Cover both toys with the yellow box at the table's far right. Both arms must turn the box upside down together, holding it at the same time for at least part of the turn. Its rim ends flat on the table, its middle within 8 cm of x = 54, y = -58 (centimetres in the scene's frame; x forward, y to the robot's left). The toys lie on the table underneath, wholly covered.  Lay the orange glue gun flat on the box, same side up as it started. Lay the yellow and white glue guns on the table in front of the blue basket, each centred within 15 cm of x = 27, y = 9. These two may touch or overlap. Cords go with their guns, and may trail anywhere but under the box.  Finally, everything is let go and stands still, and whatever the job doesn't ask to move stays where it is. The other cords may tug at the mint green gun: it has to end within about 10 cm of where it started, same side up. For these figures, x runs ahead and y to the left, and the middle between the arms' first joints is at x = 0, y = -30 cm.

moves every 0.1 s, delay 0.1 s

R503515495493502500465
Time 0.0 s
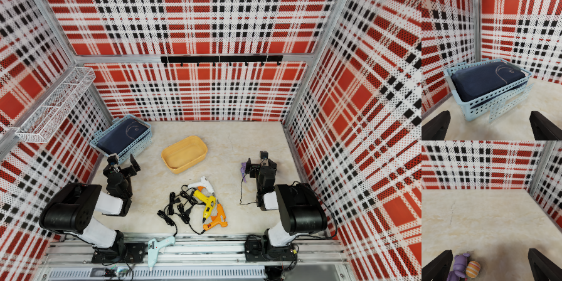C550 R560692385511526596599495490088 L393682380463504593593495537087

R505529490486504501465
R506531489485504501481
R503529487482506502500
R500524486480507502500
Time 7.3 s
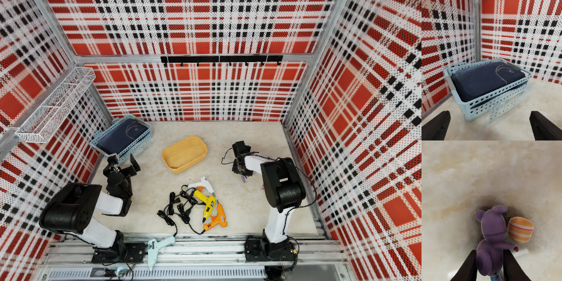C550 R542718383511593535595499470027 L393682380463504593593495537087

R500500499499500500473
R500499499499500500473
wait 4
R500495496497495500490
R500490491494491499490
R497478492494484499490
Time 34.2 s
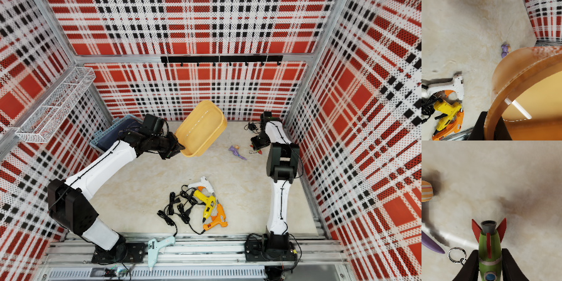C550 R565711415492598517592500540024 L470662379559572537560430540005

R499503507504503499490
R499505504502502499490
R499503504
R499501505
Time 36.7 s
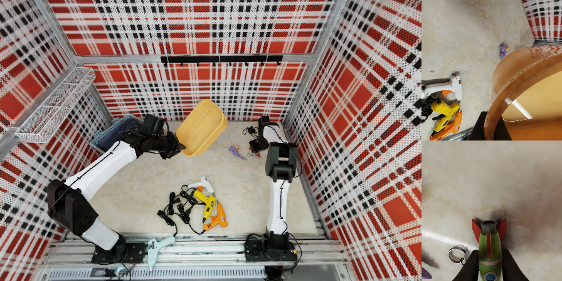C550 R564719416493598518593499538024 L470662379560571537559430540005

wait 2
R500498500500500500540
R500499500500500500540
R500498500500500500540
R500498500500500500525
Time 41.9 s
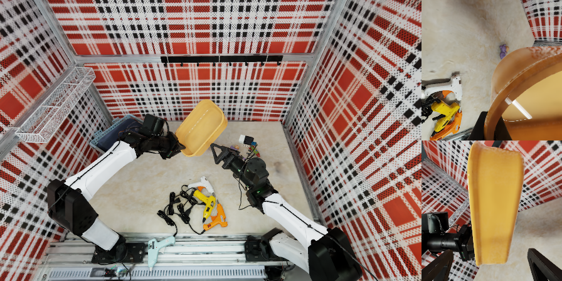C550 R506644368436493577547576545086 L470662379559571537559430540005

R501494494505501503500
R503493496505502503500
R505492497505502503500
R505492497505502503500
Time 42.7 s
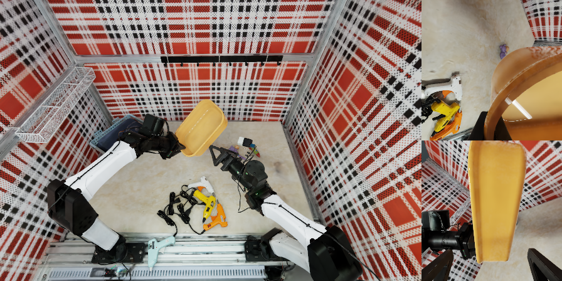C550 R505644367436492576545576546086 L470662379559571537559430540005

R503492498503501502500
R502495499
R501498499
hold
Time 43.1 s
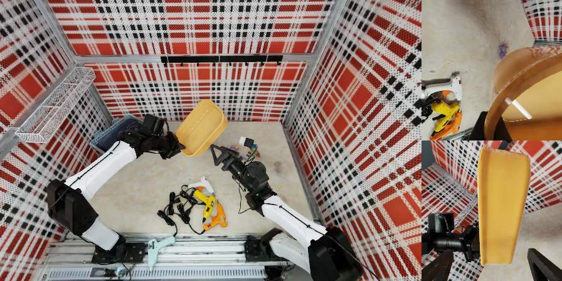C550 R505642366437487577544576549086 L470662379559571537559430540005

R500503500
R500502500
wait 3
R498498504501500500500
R496494507503501502500
R489498515502501501500
R485501520501500500500
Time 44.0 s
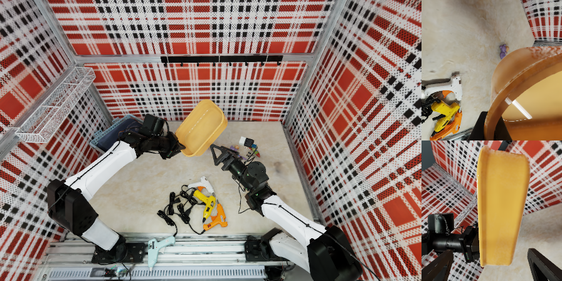C550 R505643367438487577544576548086 L470662379559571537559430540005

R486497516
R488490515503499501500
R488485513504499502500
R488486513504499502500
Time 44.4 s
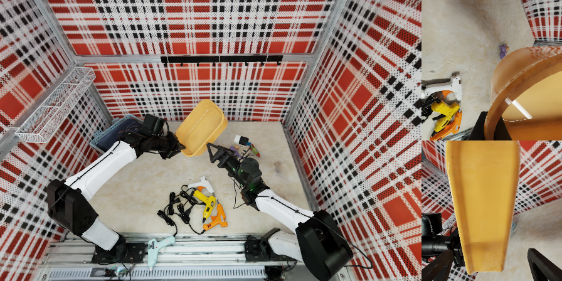C550 R502647373437491578546576546086 L470662379559571537559430540005

R489489511503499502500
R490490510503500501500
R491489509503500501500
R491488510503500502500
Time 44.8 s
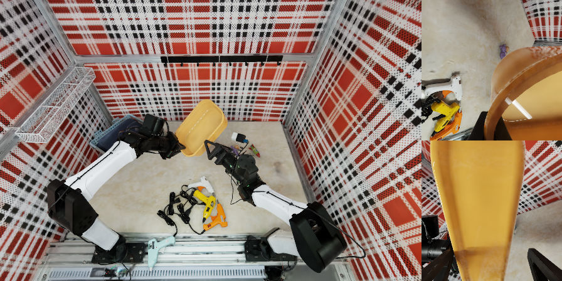C550 R499647376437491577546576545086 L470662379559571537559430540005

R492489510503499501500
R492490509503499501500
R492490508503499501500
R494490505503499501500
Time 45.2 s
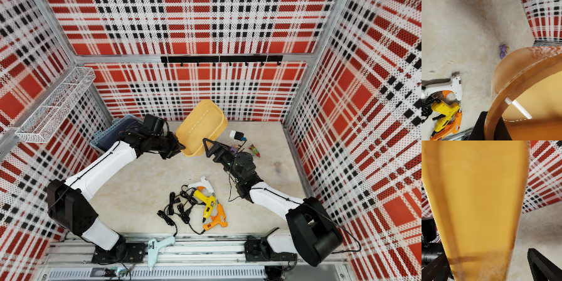C550 R498647378438491578546576545086 L470662379559571537559430540005

R494490504503499501500
R495490503503499501500
R495489503503499501500
R495489502503499501500
R495490502503499501500
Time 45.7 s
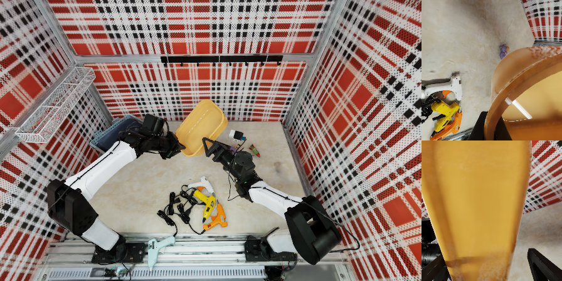C550 R498646379438491578546576545086 L470662379559571537559430540005

R496493502
R497496501
R499498500
R499498499
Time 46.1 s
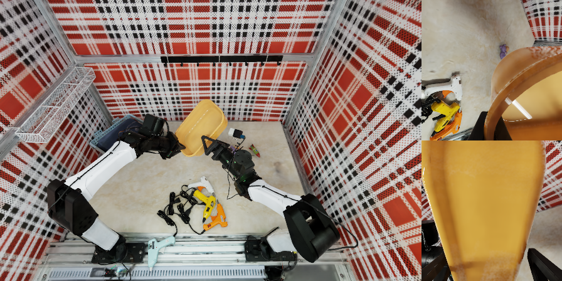C550 R497645379437489577545576547086 L470662379559571537559430540005

hold
R500499499501500500460
R500499500501500500460
R500500500500500500460
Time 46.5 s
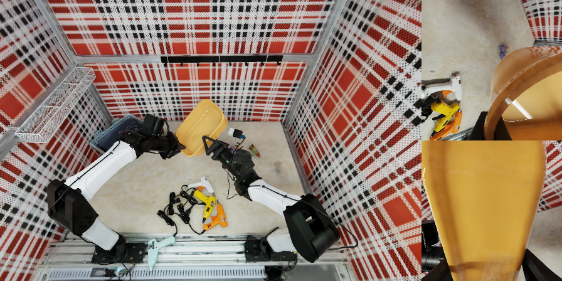C550 R497645379437489577545576547070 L470662379560571537559430540005

R500499500500500500460
R500500500500500500460
R500501499503500496490 L505493506505500495495
R499502499505500493490 L510487513509501490495
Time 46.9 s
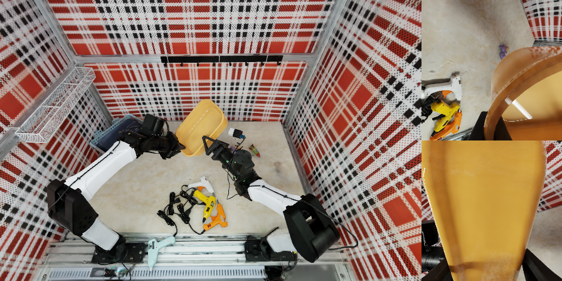C550 R497644379437489577545576547070 L470662379560571538559430540005

R498504499508500487490 L515485517514501484495
R498506499509499482490 L520483519518501479495
R498507499511499479490 L522484518519501475495
R498507498511499477490 L521483518520500473495
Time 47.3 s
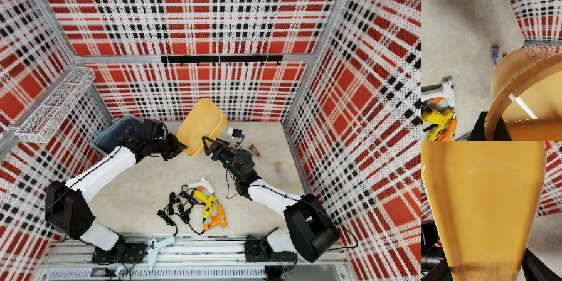C550 R497644380437489577552567553070 L472664381566561543552421533005

R498508498512499476490 L520482518521500472495
R499507498512499475490 L520479517522500472495
R499507498513499475490 L520475517523500472495
R501508499512500475490 L520474516523501471495
